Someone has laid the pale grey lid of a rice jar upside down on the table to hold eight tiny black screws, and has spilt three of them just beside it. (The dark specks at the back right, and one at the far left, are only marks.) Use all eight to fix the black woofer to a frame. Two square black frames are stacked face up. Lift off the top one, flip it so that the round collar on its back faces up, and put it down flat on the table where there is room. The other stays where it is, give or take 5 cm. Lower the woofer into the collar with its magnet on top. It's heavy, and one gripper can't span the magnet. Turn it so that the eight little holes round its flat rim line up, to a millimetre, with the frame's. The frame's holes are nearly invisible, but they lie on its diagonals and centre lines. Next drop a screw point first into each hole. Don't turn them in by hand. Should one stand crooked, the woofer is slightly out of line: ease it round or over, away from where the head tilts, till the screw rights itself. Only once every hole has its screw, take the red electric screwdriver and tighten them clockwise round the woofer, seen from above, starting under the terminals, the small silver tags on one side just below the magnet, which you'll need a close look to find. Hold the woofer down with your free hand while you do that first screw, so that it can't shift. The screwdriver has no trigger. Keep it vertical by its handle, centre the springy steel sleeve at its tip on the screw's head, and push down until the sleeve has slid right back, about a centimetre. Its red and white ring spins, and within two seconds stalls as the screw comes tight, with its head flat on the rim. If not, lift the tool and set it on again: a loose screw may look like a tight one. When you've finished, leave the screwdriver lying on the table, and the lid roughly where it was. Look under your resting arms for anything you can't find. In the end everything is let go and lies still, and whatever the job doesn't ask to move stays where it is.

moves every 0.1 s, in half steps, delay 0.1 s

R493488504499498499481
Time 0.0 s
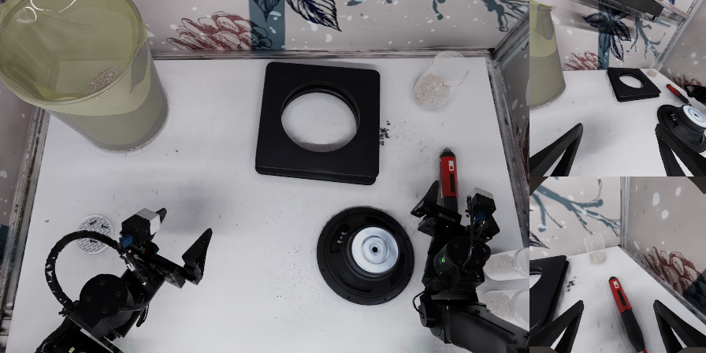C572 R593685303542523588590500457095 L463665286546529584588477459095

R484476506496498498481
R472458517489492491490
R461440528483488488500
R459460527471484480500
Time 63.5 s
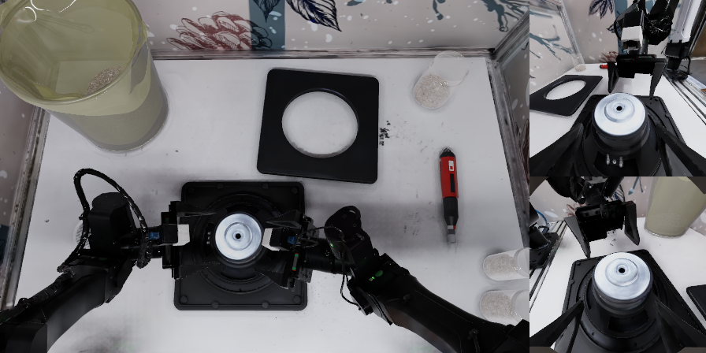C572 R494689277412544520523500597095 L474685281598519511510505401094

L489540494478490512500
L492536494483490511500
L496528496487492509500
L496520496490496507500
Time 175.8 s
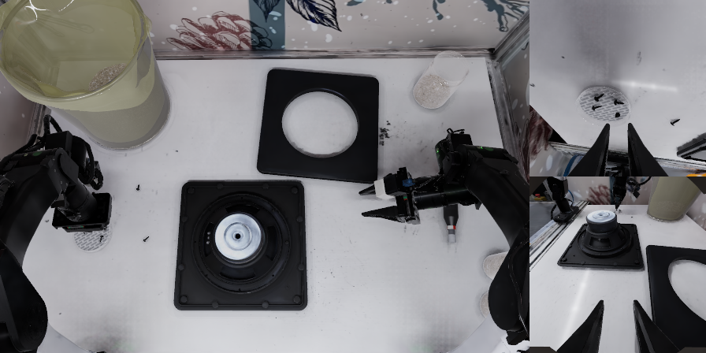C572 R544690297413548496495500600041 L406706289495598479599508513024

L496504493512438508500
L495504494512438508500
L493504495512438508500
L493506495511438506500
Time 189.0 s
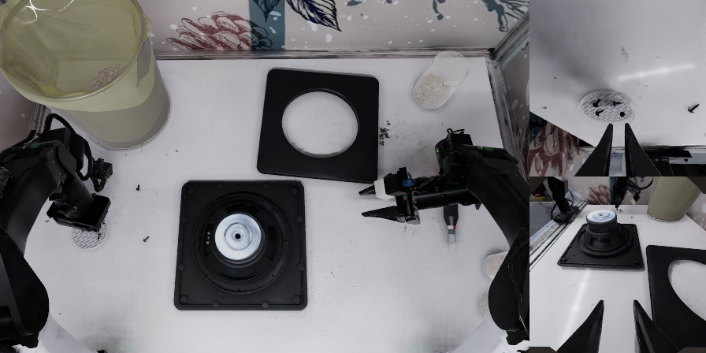C572 R544690297413548496495500600041 L404707289492596473598502478017

L503494500
L503496503
L503496503
L501496504
L501496504
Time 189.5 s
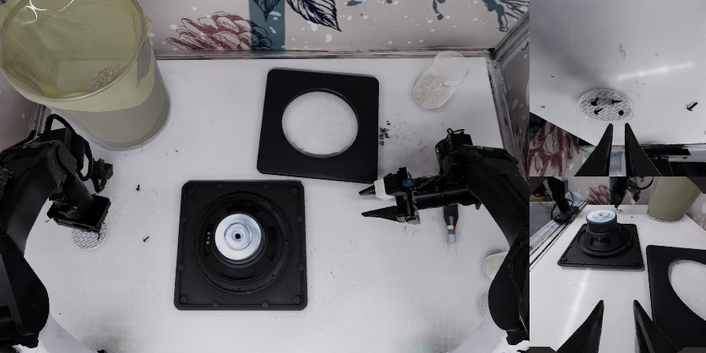C572 R544690297413548496495500600041 L404706288493596472598501478017

L500496503
L500496503
hold
hold
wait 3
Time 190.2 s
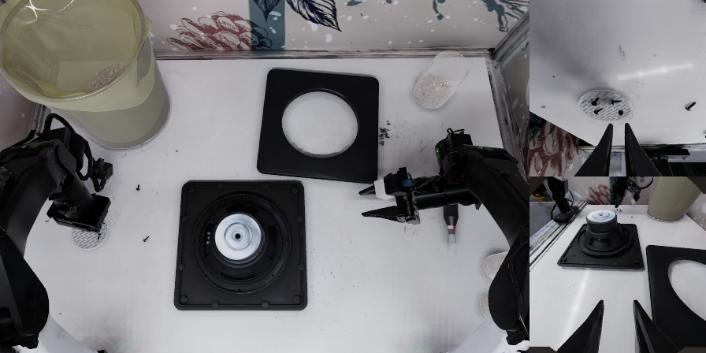C572 R544690297413548496495500600041 L404706289493596473598501479017

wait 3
L502508496500498500500
L502516493501496499500
L502522490
L502528485500494500500
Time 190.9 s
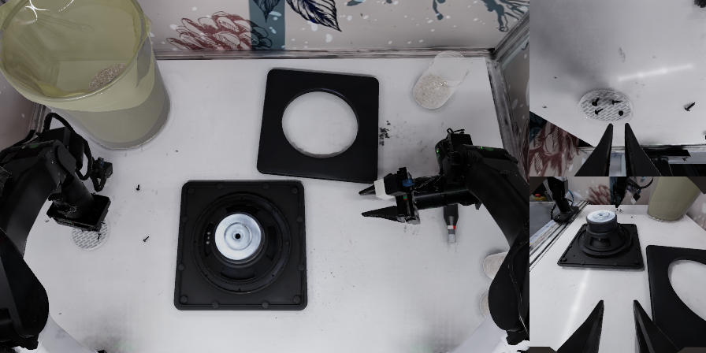C572 R544690297413548496495500600041 L404707289493596474598501479017

L502522487
L500520492
L499520496
L499524493
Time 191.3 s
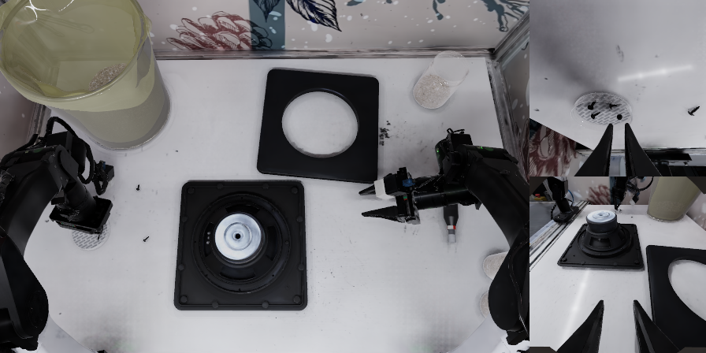C572 R544690297413548496495500600041 L404708288494596474598501479017

L500526492
L500528492
L500530489
L500528489494496500500
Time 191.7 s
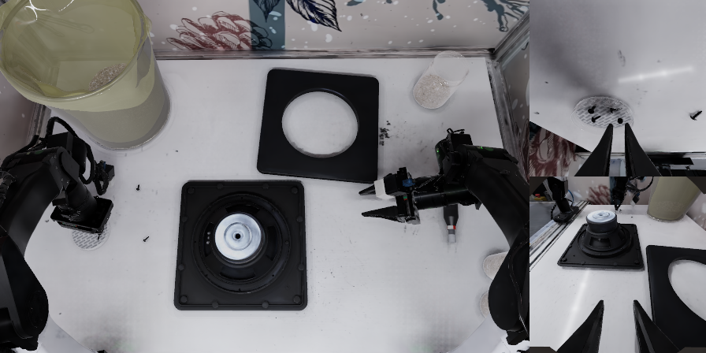C572 R544690297413548496495500600041 L404709289493597476598502480017

L501526486494496500500
L502524487493496498500
L501522486493496498500
L501522486493496498500
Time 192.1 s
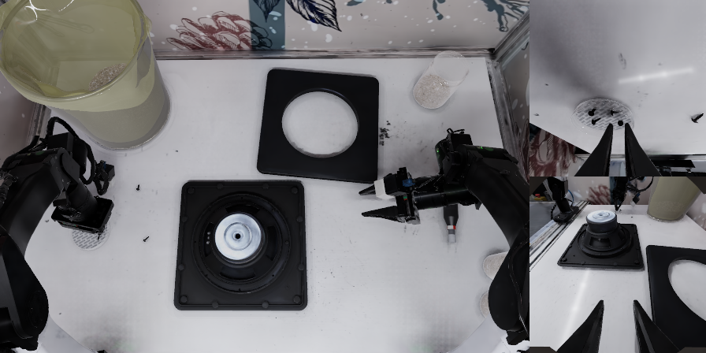C572 R544690297413548496495500600041 L404710289493597477598502480017

L501522486492498500500
L501522486493498498500
L500518489494498500500
L499510493
L500504500
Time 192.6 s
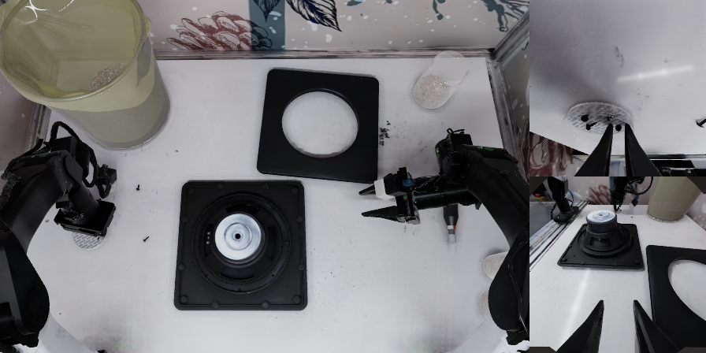C572 R544690297413548496495500600041 L405712287494596474598501480017

hold
hold
hold
L500500500
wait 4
L500500500500500500483
L500500500500500500483
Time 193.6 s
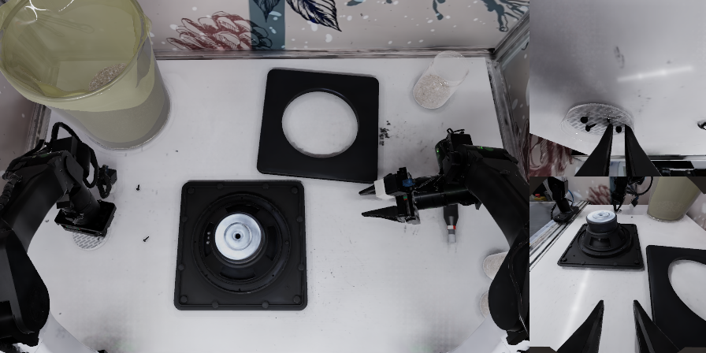C572 R544690297413548496495500600041 L405713287494596474598501481012

L500500500500500500494
L500500500500500500494
L500500500500500500494
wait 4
L502482493
L502466485
L499452493
L494440503
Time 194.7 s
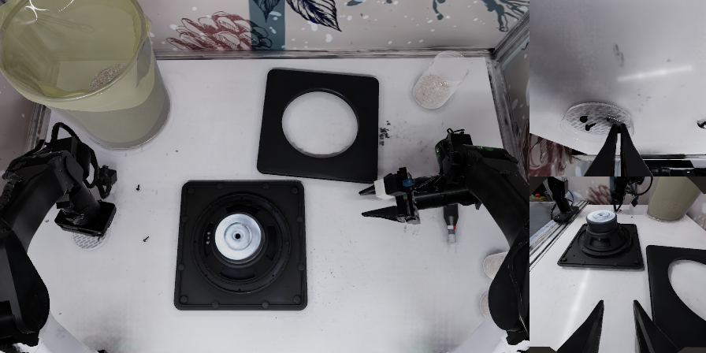C572 R544690297413548496495500600041 L405712286494596472598500481007

L513436502511504509494
L528438498519508518494
L551444475527510524494
L564452469533514527494
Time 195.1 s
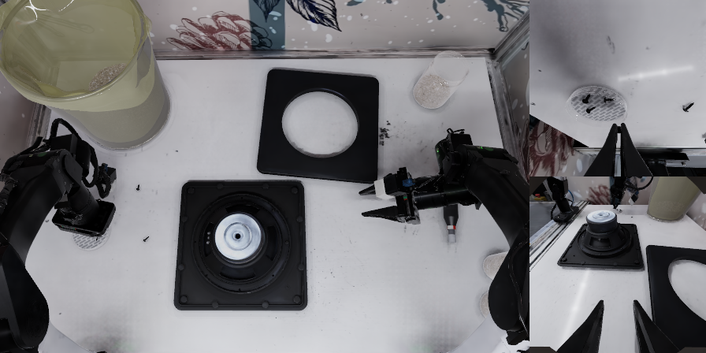C572 R544690297413548496495500600041 L409705285489597477597506477007

L545464478532508522494
L542468486539506521494
L546472488545508519494
L533476489539506516494
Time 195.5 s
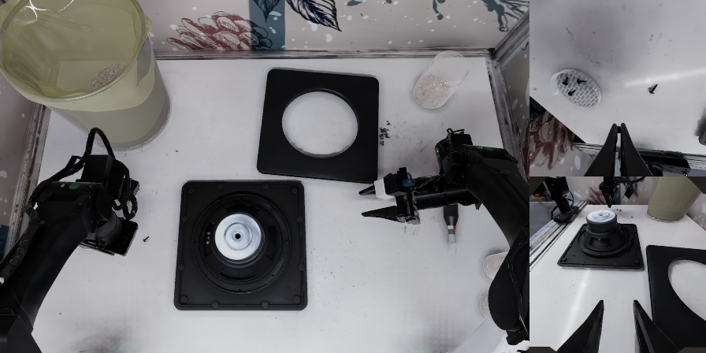C572 R544690297413548496495500600041 L419702278478597492594519471007

L543472493545508510494
L545472496549508506494
L557472488555512504494
L564468490557516499494
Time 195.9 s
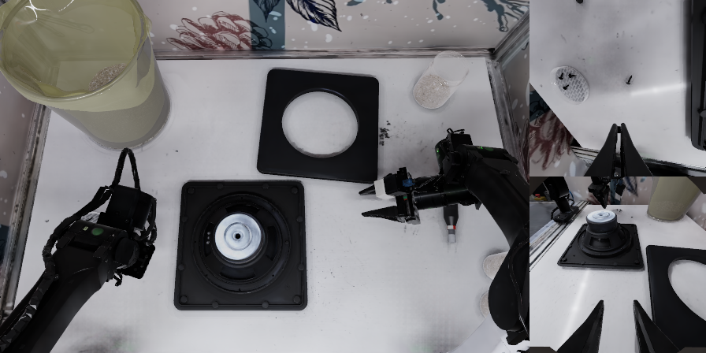C572 R544690297413548496495500600041 L428700272475596512590528466007

L562468497558512492494
L561468501557510488494
L565468503557510482494
L568466503556510478494
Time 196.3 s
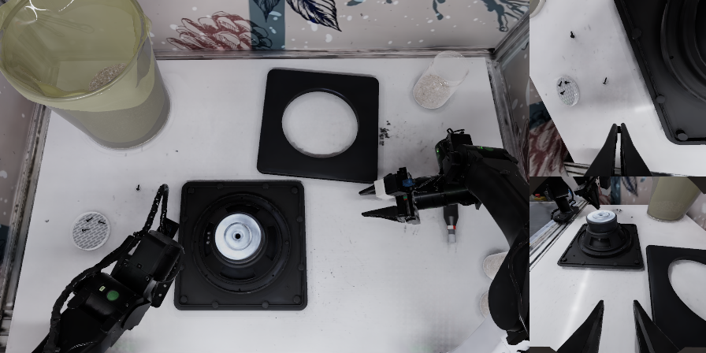C572 R544690297413548496495500600041 L438698268481592534587532462007

L575462504555510471494
L582458506552510465494
L587456506547506462494
L590454506541502462494
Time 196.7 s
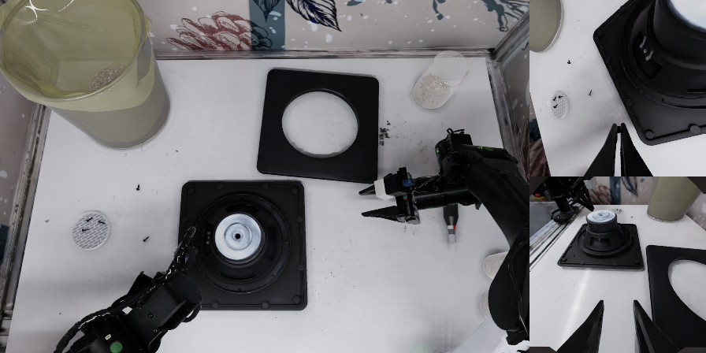C572 R544690297413548496495500600041 L452695264499583556585530457007

L582456509535498465494
L582456509533494464494
L583460508530492464494
L592458505528492463494
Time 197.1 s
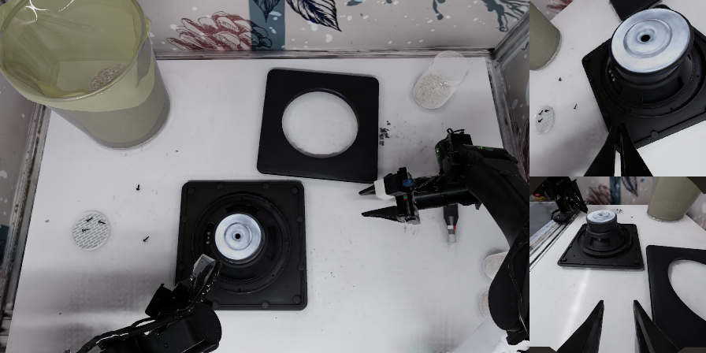C572 R544690297413548496495500600041 L465693262512576564586524456007

L573456511525490466494
L579456514524486464494
L590454515524484461494
L606458511523484460494
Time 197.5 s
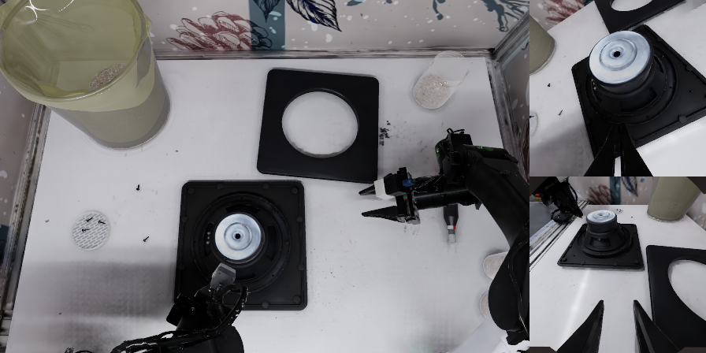C572 R544690297413548496495500600041 L474693260516571568588520458007

L584458512520486463494
L582468515520482463494
L582478515520480465494
L587488509520480468494
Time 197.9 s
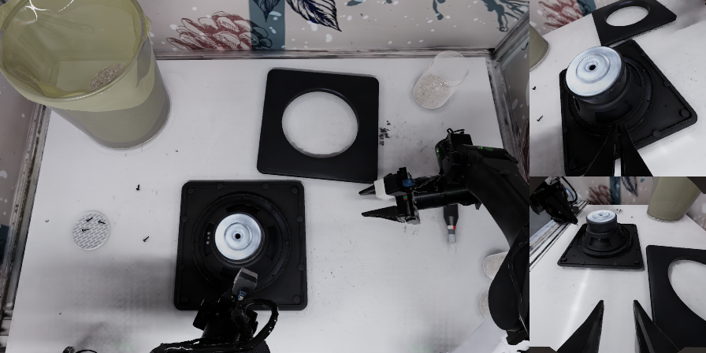C572 R544690297413548496495500600041 L486695260519565573592514463007

L580486510518480467494
L558472512517484468494
L542476516515486472494
L531484515514488476494
